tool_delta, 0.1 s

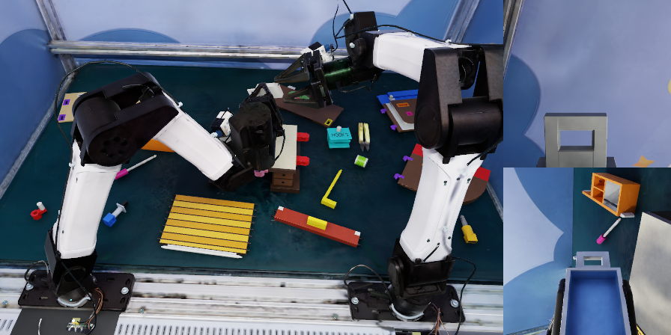R 73 481 670, -92 38 8, 38 92 3, 53. L 30 499 677, 9 -7 99, -38 -92 -3, 34. Camera 686, 0 74 68, 100 0 0

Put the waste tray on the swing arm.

R506500506499502499501 L500500500500500500466
